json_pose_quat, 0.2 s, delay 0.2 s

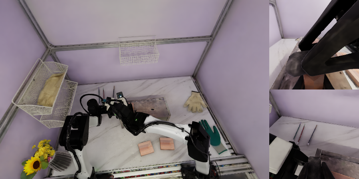R 371 119 230, 87 26 -43, 29 -96 1, 22. L 372 113 174, 0 -100 0, -100 0 0, 21. Camera -50 55 882, 63 -4 -78, -8 -100 -2
{"right": {"position": [0.371, 0.119, 0.230], "rotation": [0.074, -0.836, -0.125, -0.528], "gripper": 0.022}, "left": {"position": [0.372, 0.113, 0.174], "rotation": [0.499, 0.502, -0.499, 0.500], "gripper": 0.021}}

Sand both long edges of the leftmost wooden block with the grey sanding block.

{"right": {"position": [0.366, 0.071, 0.224], "rotation": [0.068, -0.839, -0.119, -0.526], "gripper": 0.000}, "left": {"position": [0.373, 0.113, 0.172], "rotation": [0.502, 0.509, -0.492, 0.496], "gripper": 0.000}}
